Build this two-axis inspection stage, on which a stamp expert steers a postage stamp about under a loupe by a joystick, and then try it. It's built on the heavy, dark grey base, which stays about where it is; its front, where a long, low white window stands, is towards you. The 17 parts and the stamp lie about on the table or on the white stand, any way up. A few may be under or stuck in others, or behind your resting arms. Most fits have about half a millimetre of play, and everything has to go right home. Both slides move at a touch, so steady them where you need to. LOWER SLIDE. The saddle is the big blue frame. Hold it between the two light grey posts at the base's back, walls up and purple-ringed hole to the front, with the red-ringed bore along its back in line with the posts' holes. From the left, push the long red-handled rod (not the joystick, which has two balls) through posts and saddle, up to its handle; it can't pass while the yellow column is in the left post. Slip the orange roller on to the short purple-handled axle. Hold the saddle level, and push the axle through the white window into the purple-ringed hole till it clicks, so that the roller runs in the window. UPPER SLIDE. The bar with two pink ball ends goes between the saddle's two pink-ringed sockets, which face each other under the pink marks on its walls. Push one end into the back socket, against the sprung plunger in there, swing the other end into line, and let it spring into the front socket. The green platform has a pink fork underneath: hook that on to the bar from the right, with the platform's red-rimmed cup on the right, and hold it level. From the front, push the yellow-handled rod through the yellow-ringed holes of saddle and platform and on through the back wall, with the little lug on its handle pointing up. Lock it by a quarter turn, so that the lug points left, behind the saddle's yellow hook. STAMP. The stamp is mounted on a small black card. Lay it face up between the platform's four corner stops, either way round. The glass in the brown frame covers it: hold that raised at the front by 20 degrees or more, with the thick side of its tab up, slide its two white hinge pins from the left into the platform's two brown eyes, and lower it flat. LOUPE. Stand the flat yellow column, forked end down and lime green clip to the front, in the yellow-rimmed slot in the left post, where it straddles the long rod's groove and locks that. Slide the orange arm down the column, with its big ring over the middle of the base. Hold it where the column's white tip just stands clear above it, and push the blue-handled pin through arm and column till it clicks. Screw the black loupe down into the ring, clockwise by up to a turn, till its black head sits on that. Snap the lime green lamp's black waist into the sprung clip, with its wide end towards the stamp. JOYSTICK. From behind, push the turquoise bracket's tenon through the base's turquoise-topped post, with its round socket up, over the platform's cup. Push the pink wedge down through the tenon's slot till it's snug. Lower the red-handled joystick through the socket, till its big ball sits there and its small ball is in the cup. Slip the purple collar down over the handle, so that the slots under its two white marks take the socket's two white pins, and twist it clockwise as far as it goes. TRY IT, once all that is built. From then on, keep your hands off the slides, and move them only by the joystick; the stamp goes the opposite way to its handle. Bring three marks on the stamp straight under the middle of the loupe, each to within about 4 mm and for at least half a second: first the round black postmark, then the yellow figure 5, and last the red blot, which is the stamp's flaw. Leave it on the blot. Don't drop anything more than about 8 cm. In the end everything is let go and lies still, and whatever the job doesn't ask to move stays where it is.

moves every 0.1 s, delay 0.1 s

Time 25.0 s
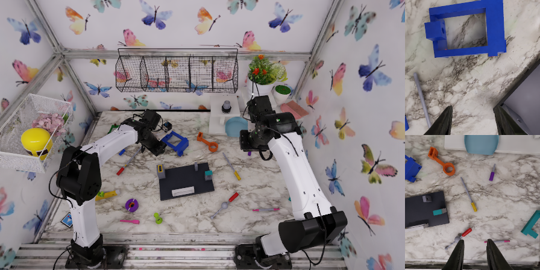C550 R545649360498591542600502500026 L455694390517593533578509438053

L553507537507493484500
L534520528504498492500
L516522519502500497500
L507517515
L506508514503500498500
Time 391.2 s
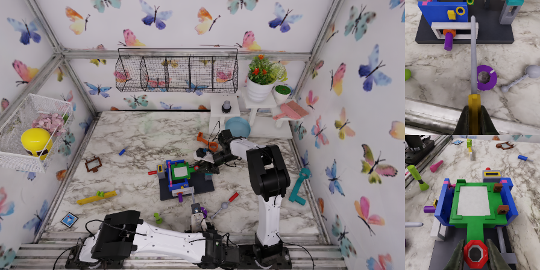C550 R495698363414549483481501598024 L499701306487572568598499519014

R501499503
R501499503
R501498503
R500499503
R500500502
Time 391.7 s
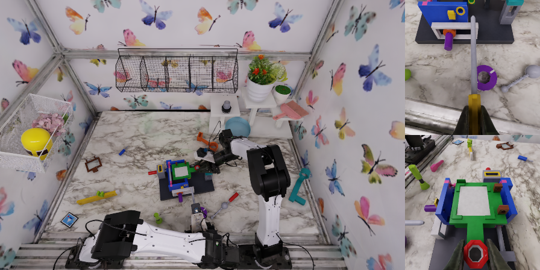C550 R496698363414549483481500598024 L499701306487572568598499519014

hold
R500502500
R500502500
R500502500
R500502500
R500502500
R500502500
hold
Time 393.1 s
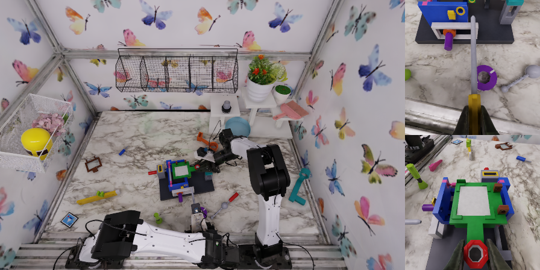C550 R496698364414549484481499598024 L499701306487572568598499519014

R497500497
R497500497
R497500497
R497500497
R497500496
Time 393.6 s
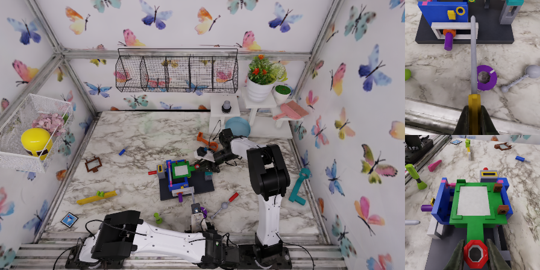C550 R495698364414548484481499598024 L499701306487572568598499519014

R498500497
R500500497
hold
hold
R500498500
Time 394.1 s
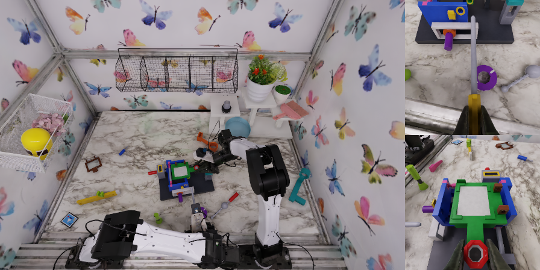C550 R495698363414548483481501598024 L499701306487572568598499519014

R500498501
R500498501
R500497501
R499496501
R499496500
R499496500
R499496501
R499496501
R499496501
R499496501
R499496500
R499496501
R500497501
R500498501
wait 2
R499499501
R498500500
R497500500
R496500500500499500490
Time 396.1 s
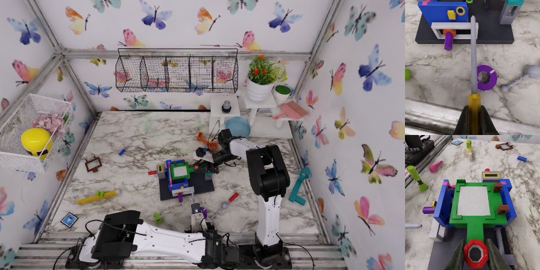C550 R494698363414548483481501598024 L499701306487572568598499519014

R494500500
R492500500
R491502499
R490502499
R493502500
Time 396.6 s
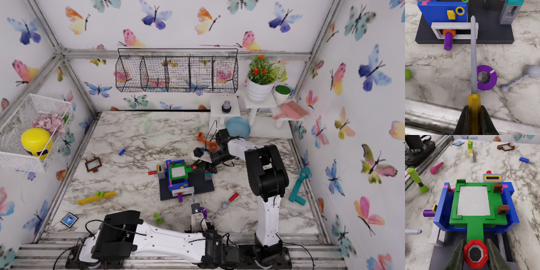C550 R492697363415549482480501598024 L499701306487572568598499519014

R495501500
R498501500
hold
hold
hold
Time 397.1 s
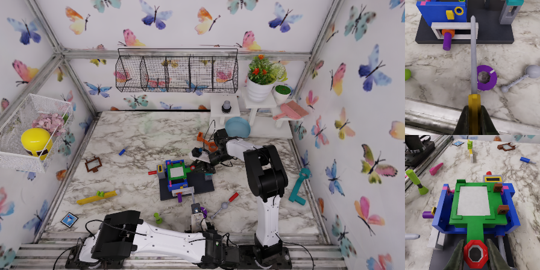C550 R491697362415549482480502598024 L499701306487572568598499519014

hold
hold
R500502499
R500501498
R500501498
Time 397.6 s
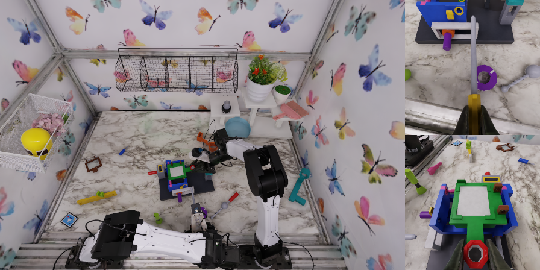C550 R490698363414549483481500598024 L499701306487572568598499519014

R500501498
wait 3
R499501498 L496501501
R498501498 L492502503
R498501498 L489503504501501501490
L490500504
L493498505
L497497504
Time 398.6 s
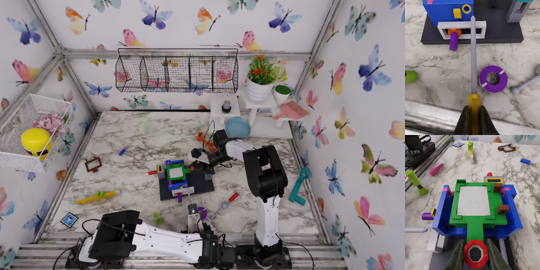C550 R490698362414548482480501598024 L495703306485571569598502519014

L498497505501500499490
L497497505
L494498506501500501490
L492498506
L495497505
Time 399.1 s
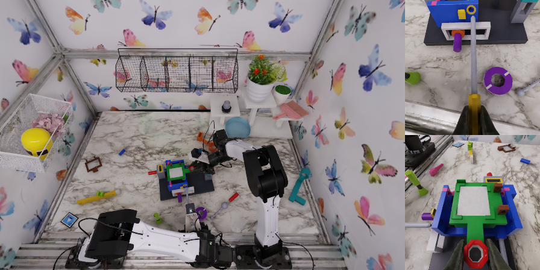C550 R490698362414548482480501598024 L492703307484571568598503519014

L498496504
L501496503
L501496503
L501496503
L501497503
L501498503
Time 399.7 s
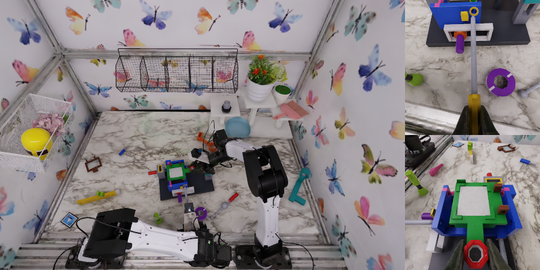C550 R490698362414548482480501598024 L492703308485571568598503519014

L500499502
hold
hold
hold
hold
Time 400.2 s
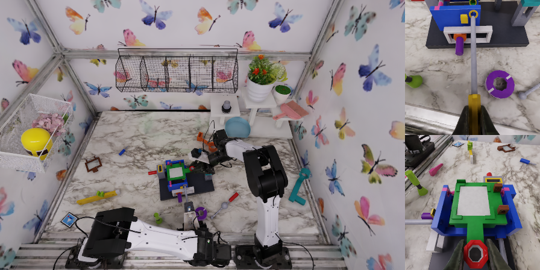C550 R490698362414548482480501598024 L492702308485571569598502519014

R500501501 L500500500501501500490
R500501502501500500490 L500499501
R500501502
R500501502
hold
hold
hold
L500500499
L500500498
L500500498
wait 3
L500500498499499500490
L500500498
L500500498
hold
hold
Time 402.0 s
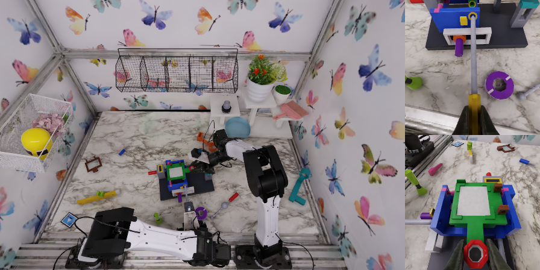C550 R490698362414548483480500598024 L492702309485570570598502518014

hold
hold
L500501498
L500502499
L500502499
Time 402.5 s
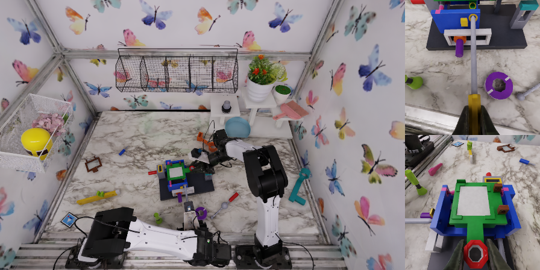C550 R490698362414548483480500598024 L492701309485570570598502519014

L500502499
L500502499
L500502499
hold
hold
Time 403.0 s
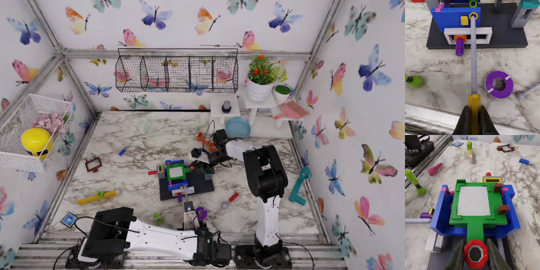C550 R490698362414548483480500598024 L492702308485571569598502519014

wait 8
L500502500
L500503499500501500490
L500503499
L500502499
L500502499
L500502499
L500503499
L500502500
L500502500
hold
hold
hold
